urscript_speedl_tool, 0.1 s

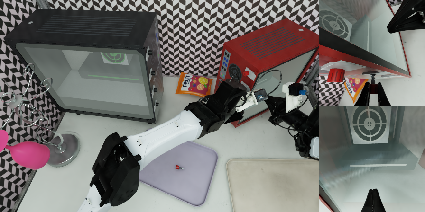R 344 574 471, -46 11 88, 89 2 46, 0. L 218 545 447, 54 49 68, 35 61 -71, 13. Camera 725, -6 78 62, 100 8 0

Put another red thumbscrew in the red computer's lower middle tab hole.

speedl(in_tool([0.000, 0.000, 0.000, 0.00, 0.00, 0.00]), a=5) # right
rq_move(255) # right
speedl(in_tool([0.006, -0.002, 0.006, 0.00, -0.07, -0.03]), a=5) # left
rq_move(237) # left
